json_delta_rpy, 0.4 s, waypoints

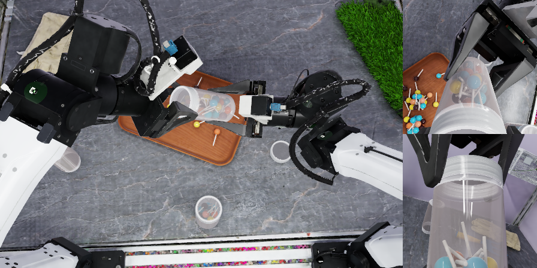R 266 11 251, 11 99 1, 93 -11 36, 54. L 252 64 304, 22 -71 -67, -91 -39 12, 55. Camera -17 46 864, 35 -2 -94, -4 -100 1

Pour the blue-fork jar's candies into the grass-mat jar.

{"right": {"position": {"x": 8.5, "y": -5.8, "z": 4.7}, "rotation": {"roll": 1.1, "pitch": -8.4, "yaw": -3.0}, "grip": 0.14}, "left": {"position": {"x": 4.4, "y": 4.2, "z": 6.4}, "rotation": {"roll": -3.5, "pitch": 27.2, "yaw": 25.0}, "grip": 0.14}}
